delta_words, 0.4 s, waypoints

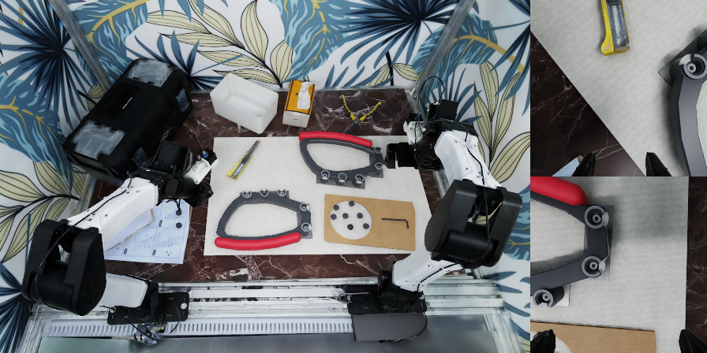R 390 758 474, 0 95 32, 100 1 -1, 92. L -178 799 409, 33 87 36, 78 -4 -62, 39. Camera 887, -1 87 49, 100 1 0

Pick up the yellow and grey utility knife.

R right 0 tipaway 0 L right 103 down 9 away 135 tipnear 1 ccw 10 tipleft 3 open 6
